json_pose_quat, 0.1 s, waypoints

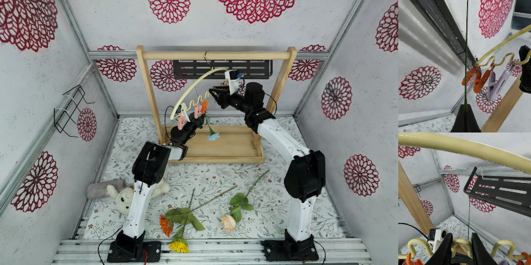R 534 -12 385, 62 78 -1, 76 -61 -20, 25. L 554 27 253, 67 -60 44, -71 -35 61, 1. Camera -122 59 891, 64 -1 -77, -1 -100 0
{"right": {"position": [0.534, -0.012, 0.385], "rotation": [0.368, -0.668, -0.241, -0.601], "gripper": 0.025}, "left": {"position": [0.554, 0.027, 0.253], "rotation": [0.571, 0.530, 0.003, 0.627], "gripper": 0.001}}

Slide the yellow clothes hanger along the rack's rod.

{"right": {"position": [0.533, 0.001, 0.385], "rotation": [0.362, -0.676, -0.235, -0.597], "gripper": 0.000}, "left": {"rotation": [0.574, 0.529, 0.004, 0.625], "gripper": 0.000}}
